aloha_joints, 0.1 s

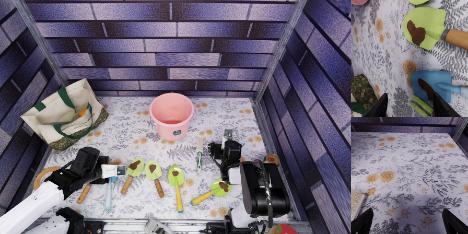R joints 1 87 20 39 4 1, 368 -314 60, 88 -8 -47, -7 -100 3, 94. L joints -25 49 28 -32 -3 68, 228 210 91, 58 -20 -79, -81 -4 -59, 61. Camera -142 -85 881, 64 1 -77, 1 -100 0
[-0.441, 0.861, 0.495, -0.552, -0.052, 1.182, 0.65, 0.019, 1.522, 0.342, 0.685, 0.075, 0.017, 1.00]

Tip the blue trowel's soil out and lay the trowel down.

[-0.527, 0.836, 0.553, -0.718, -0.088, 1.349, 0.64, 0.019, 1.522, 0.342, 0.685, 0.075, 0.017, 1.00]
